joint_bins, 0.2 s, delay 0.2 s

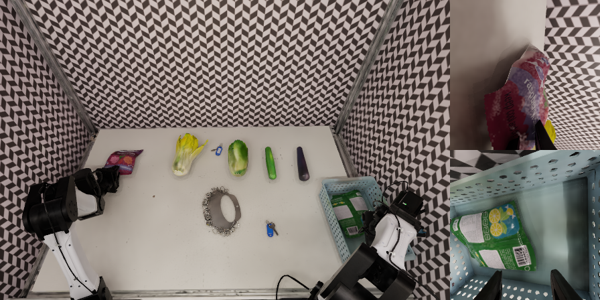R joints -47 75 48 -42 -5 50, 204 -504 88, 29 -22 -93, -95 7 -31, 49. L joints 18 122 50 51 25 -81, 500 395 30, 93 -15 -34, 34 -5 94, 15. Camera -109 -48 883, 64 0 -77, -1 -100 -1

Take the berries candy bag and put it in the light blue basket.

123 107 118 132 106 126 179 128 121 127 122 128 128 22
